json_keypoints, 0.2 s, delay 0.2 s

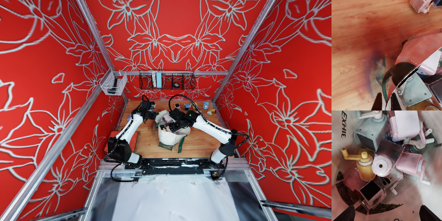R 230 1 219, 31 24 -92, 52 -85 -4, 79. L 354 180 198, 51 -29 -81, -32 -94 13, 10. Camera -149 80 879, 64 -1 -77, -1 -100 1
{"right": {"points": [192.5, -27.6, 329.4, 204.1, 42.9, 221.0, 255.9, -41.1, 217.0]}, "left": {"points": [292.8, 214.6, 295.3, 349.4, 166.1, 200.1, 359.0, 194.3, 196.1]}}

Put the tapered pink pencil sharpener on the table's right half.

{"right": {"points": [212.1, 9.8, 258.2, 255.5, 79.0, 157.5, 277.1, -16.7, 149.2]}, "left": {"points": [292.8, 214.7, 295.2, 351.0, 171.0, 199.3, 357.3, 189.8, 196.6]}}
